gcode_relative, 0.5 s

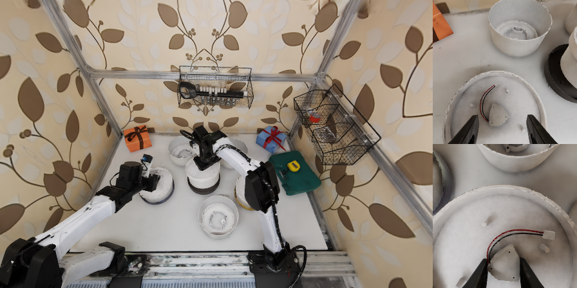R 379 -17 142, 17 21 -96, 62 -78 -6, 35. L 323 212 146, 72 -19 -67, -26 -96 0, 54. Camera -117 -52 863, 66 -3 -75, -3 -100 2

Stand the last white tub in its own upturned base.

T1 G91 G1 X-3.2 Y-2.5 Z-7.5 A-0.6 B0.9 C0.2 S20.3
T2 G91 G1 X0.0 Y0.0 Z0.0 A0.0 B0.0 C0.0 S53.6
